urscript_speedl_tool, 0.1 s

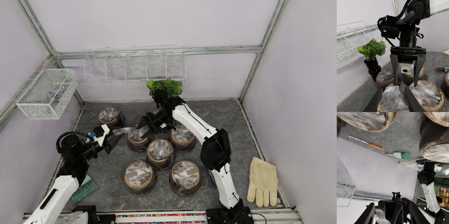R -142 672 459, -79 57 -25, 45 23 -86, 50. L -224 608 417, 78 2 63, 61 25 -75, 32. Camera 893, -2 76 65, 100 2 0

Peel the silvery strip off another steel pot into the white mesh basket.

speedl(in_tool([0.012, 0.024, -0.004, -0.11, 0.24, -0.26]), a=5) # right
rq_move(117) # right
speedl(in_tool([0.053, -0.109, -0.045, 0.32, -0.04, -0.06]), a=5) # left
rq_move(255) # left
